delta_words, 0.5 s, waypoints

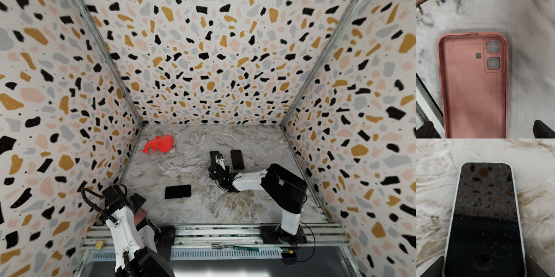R 69 771 401, -12 64 76, 99 5 11, 74. L -365 748 152, -26 95 16, 46 -2 89, 93. Camera 794, 1 77 64, 100 -1 0

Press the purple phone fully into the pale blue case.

R right 16 down 4 away 6 tipaway 4 cw 4 tipright 4 close 18 L left 10 up 10 away 3 tipaway 1 tipleft 2 open 1
